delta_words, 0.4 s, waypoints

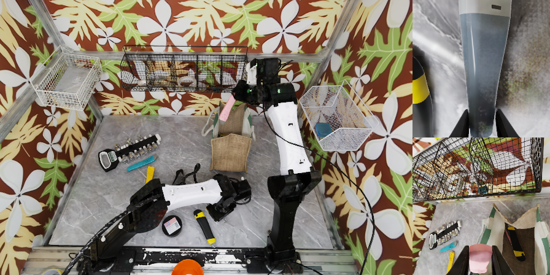R 116 503 619, -40 58 71, 88 45 13, 24. L 60 865 287, 0 100 -1, 82 1 58, 28. Camera 886, 0 78 63, 100 0 0

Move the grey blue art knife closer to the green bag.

R right 1 up 5 near 4 tipaway 0 close 24 L left 2 down 2 near 1 tipleft 1 close 28
